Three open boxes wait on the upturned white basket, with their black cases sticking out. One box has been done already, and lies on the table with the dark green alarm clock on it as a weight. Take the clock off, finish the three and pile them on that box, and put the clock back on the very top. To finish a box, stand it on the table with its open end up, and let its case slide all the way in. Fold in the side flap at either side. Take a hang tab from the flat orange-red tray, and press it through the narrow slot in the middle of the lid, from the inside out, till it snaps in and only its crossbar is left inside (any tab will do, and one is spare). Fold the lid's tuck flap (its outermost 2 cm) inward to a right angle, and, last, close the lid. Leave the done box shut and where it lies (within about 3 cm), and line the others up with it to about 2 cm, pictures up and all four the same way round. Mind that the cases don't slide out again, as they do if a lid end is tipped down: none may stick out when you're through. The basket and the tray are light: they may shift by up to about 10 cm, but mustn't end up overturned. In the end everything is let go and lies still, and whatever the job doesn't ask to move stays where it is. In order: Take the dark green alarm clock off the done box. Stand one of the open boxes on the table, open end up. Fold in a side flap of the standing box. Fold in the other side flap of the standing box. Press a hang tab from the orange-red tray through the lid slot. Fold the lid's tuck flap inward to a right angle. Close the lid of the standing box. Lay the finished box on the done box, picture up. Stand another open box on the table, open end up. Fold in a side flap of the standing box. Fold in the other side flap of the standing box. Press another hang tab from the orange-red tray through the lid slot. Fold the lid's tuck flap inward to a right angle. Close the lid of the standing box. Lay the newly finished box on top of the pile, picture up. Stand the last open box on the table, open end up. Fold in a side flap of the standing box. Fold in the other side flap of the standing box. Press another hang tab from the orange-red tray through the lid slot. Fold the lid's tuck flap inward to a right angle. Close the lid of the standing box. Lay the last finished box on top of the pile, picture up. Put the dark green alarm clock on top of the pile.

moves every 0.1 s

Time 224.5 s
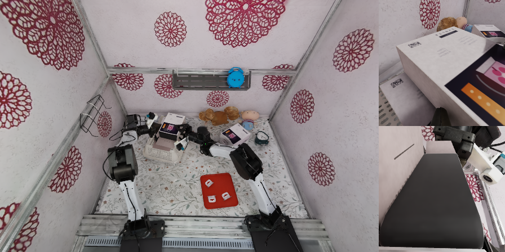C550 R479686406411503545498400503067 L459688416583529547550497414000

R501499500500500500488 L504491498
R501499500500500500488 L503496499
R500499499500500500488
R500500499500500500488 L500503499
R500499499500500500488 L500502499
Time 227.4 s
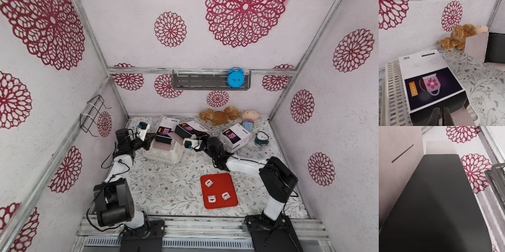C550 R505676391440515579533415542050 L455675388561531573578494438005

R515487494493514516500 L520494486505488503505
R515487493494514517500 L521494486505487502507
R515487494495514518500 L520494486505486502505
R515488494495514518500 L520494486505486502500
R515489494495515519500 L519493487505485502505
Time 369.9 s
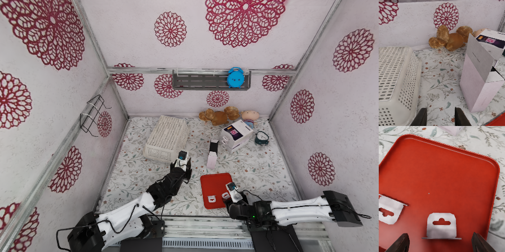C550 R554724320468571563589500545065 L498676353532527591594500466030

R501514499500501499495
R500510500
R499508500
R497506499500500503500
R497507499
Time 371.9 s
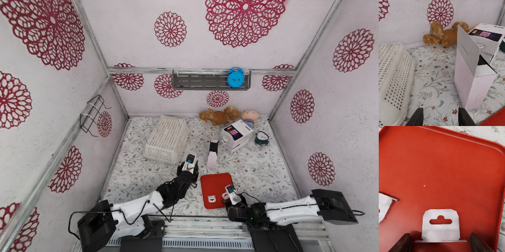C550 R555730320469571563589500545061 L507683352531528591594504466039

L529497503511490493507
L522489503511491491500
R500501500500498499494 L525488504512491491507
R500501500500499499494 L529483505513490489507
R501486500500499499488 L537487508514490490509
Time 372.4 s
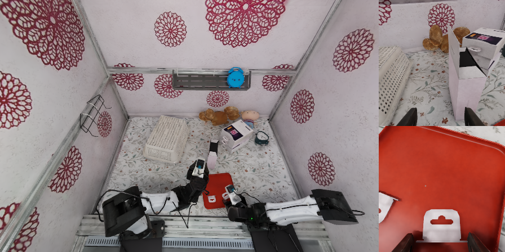C550 R555730320468571563589500546054 L519688352525519595596505474052

R501471501500499499488 L540491509513491492505
R500472501500499499491 L524486509511492492500
R501469509499499498493 L513482514508493492500
R508473517499500494494 L505480518506495493500
R509474518498499494494 L505485519504496495500
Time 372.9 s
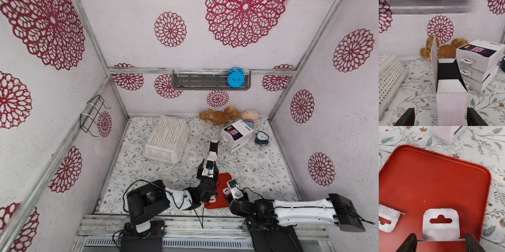C550 R555719324468569565590501543050 L527687355520509598598501480055

R503468517498496496504 L505492521503498498494
R501466517498494496500 L505496521502499499494
R500469516498494497500 L506496520501500499495
R499469516498492497500 L508495521501501499494
R497468518498490498500 L509495522501502499495
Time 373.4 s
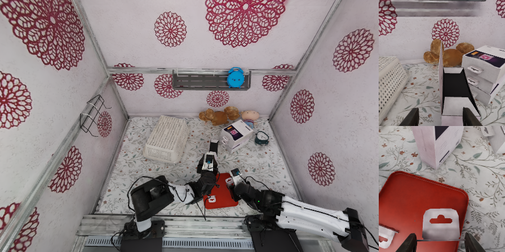C550 R558707333471570565591499541050 L527686363516507598599500484046

R496471515498490499500 L509498519
R492471517498485500500 L508499512
R490474519498481501500 L508499506
R489475525499476501500 L507497503
R485473527501471503500 L506497503
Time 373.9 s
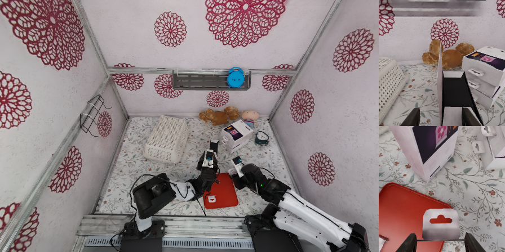C550 R561700344468573560587498549050 L528686366517507598598500483045

R478471529503466505500 L506497503
R475468530505462507500 L506497503
R473466532506461509500 L504498503
R474465532507460510500 L502499502
R475463532508460510500
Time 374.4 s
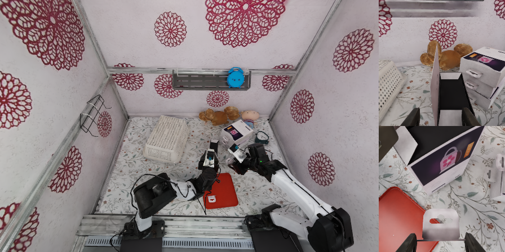C550 R559695359450574544567501574050 L529686367518507598598501482045

R477464530507461510500
R480468527506462509500
R483471523504464509500
R482476519502467509500
R480479513500471509500
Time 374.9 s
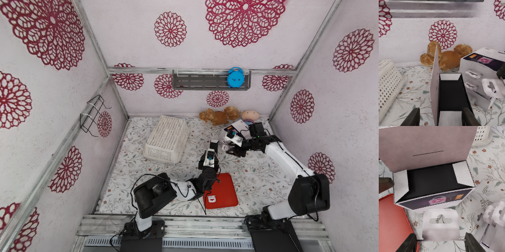C550 R555687375434570526536499593050 L529685367518507598598500481045

R481483506499476508500
R481488498498483508500
R481491494498489507500
R481493493498493507500
R481492496498494507500
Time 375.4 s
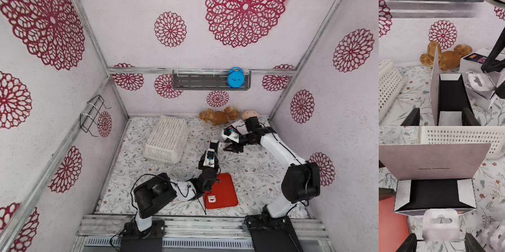C550 R550686377430569516522499598050 L529685367518507598598500481045

R482492498498495507500
R483492501498496507500
R483491502499497507500
R483490502499497507500
R485489502499498507500
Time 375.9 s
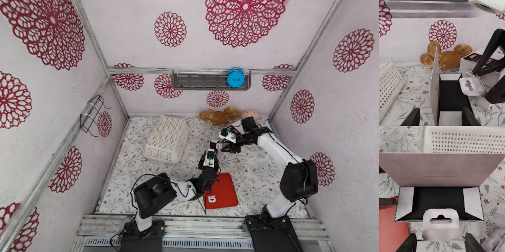C550 R547687377429569514519499598050 L529685367518507598598500481045

R489490502498498507500
R491489502498499507500
R492489501498498506500
R492489500498498506500
R492490500498498506500
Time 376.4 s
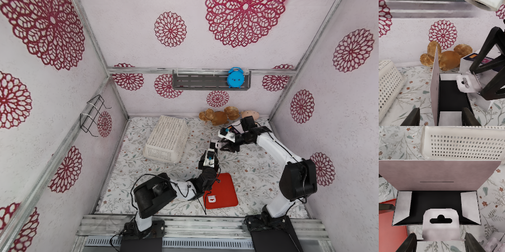C550 R546686378428568515519499598050 L529685367518507598598500481045

R493492498498498506500
R495495497497499505500
R497497497498499503500
R499498499
hold
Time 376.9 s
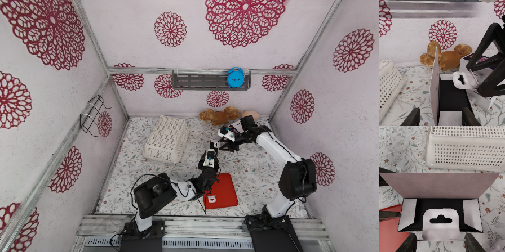C550 R544684378425565512518502598050 L529685367518507598598500481045

hold
hold
hold
hold
hold
R498502501 L500500500500500500494
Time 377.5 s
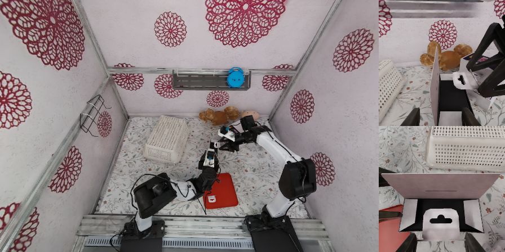C550 R544684378425565512518502598050 L529685367518507598598500481043

R496503501 L500500500500500500494
R495503501 L500500500500500500488
R493503502501501499500 L500501500500500500488
R492503502 L500501500500500500488
R492504503 L500501500500500500488
